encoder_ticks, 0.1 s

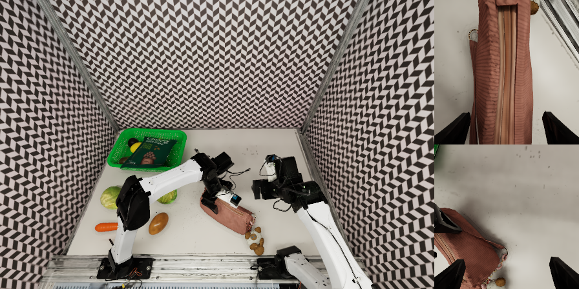R joints 13 56 61 -61 -4 6, 238 -235 215, 51 19 -84, 18 -98 -12, 92. L joints -52 119 104 -67 21 73, 221 -69 111, -22 -31 -93, -81 59 0, 83. Camera -110 -61 890, 64 1 -77, 0 -100 -1
2198,2683,2739,1358,1999,2114,92,1459,3407,3230,1281,2285,2877,83

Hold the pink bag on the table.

2198,2683,2739,1358,1999,2114,93,1459,3410,3220,1285,2281,2865,71
